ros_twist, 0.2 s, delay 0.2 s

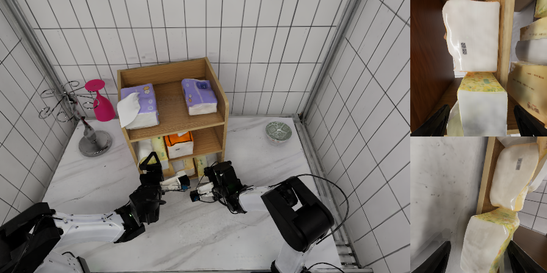R 361 -89 51, 67 39 -63, 56 29 78, 77. L 329 97 201, 100 3 -9, -9 0 -100, 92. Camera -123 -68 882, 64 0 -76, -1 -100 -1

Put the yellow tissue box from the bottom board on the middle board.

right_twist: {linear: {x: 0.036, y: 0.005, z: -0.002}, angular: {x: 0.22, y: -0.43, z: -0.01}}
right_gripper: {position: 0.076}
left_twist: {linear: {x: -0.123, y: -0.017, z: 0.000}, angular: {x: 0.04, y: 0.00, z: 0.01}}
left_gripper: {position: 0.093}
